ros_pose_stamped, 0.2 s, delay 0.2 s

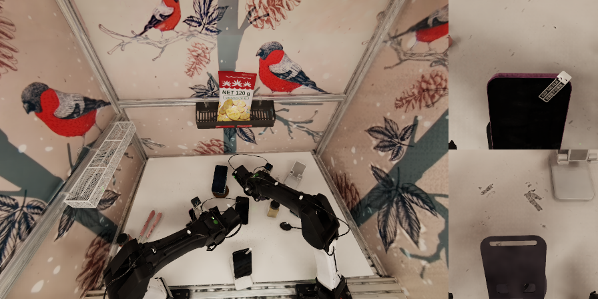R 426 -138 130, 55 -48 -69, -67 -75 0, 92. L 263 164 144, 63 40 -67, 53 -85 0, 92. Camera -59 63 893, 69 -1 -72, -3 -100 -1
right_pose: {position: {x: 0.4262, y: -0.1375, z: 0.1300}, orientation: {x: 0.857, y: -0.328, z: 0.372, w: 0.139}}
right_gripper: {position: 0.0918}
left_pose: {position: {x: 0.2629, y: 0.1638, z: 0.1441}, orientation: {x: -0.877, y: -0.253, z: -0.392, w: 0.114}}
left_gripper: {position: 0.0917}

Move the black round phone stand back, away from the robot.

right_pose: {position: {x: 0.4474, y: -0.1459, z: 0.1040}, orientation: {x: 0.864, y: -0.319, z: 0.366, w: 0.132}}
right_gripper: {position: 0.0930}
left_pose: {position: {x: 0.2884, y: 0.1753, z: 0.1216}, orientation: {x: -0.875, y: -0.241, z: -0.404, w: 0.109}}
left_gripper: {position: 0.0927}
